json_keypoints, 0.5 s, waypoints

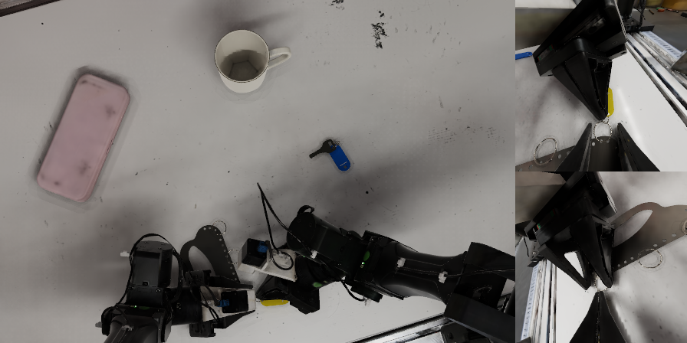R 165 50 19, -13 78 -61, 82 -27 -51, 1. L 166 83 14, -18 -84 -52, -98 21 0, 33. Camera 189 55 1197, 14 -4 -99, -29 -96 0
{"right": {"points": [180.9, -43.6, 92.4, 156.5, 52.6, 24.0, 173.9, 47.0, 13.2]}, "left": {"points": [187.7, 183.1, 76.1, 140.5, 88.1, 14.0, 192.3, 77.1, 14.0]}}

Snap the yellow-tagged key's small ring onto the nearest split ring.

{"right": {"points": [180.7, -43.3, 92.7, 155.9, 53.2, 25.0, 172.2, 48.1, 14.7]}, "left": {"points": [203.0, 216.4, 116.3, 158.1, 121.0, 53.4, 209.0, 110.9, 53.7]}}
